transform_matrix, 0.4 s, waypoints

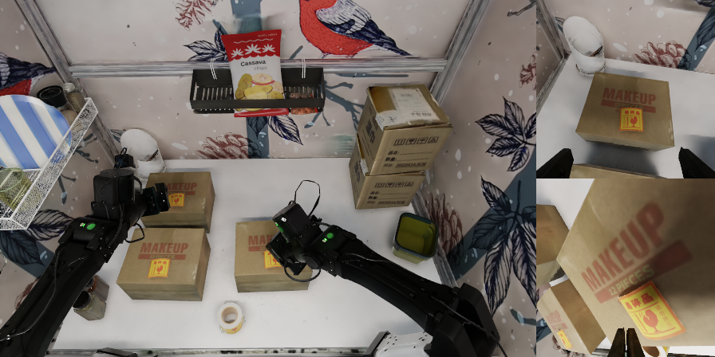R 256 -67 174, 39 41 -83, -55 -62 -56, 0. L 379 256 293, 84 2 -54, 8 -99 9, 82. Camera -116 -43 909, 65 -2 -76, -4 -100 -1
right matrix: 0.739 -0.551 0.388 0.256 -0.674 -0.617 0.406 -0.067 0.016 -0.562 -0.827 0.174; gripper: 0.000
left matrix: 0.538 0.079 0.839 0.379 0.120 -0.993 0.017 0.256 0.835 0.092 -0.543 0.293; gripper: 0.082

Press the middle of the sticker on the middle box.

right matrix: 0.739 -0.559 0.376 0.257 -0.673 -0.612 0.415 -0.063 -0.002 -0.560 -0.829 0.178
left matrix: 0.517 0.043 0.855 0.383 0.120 -0.993 -0.022 0.249 0.847 0.114 -0.519 0.304; gripper: 0.080
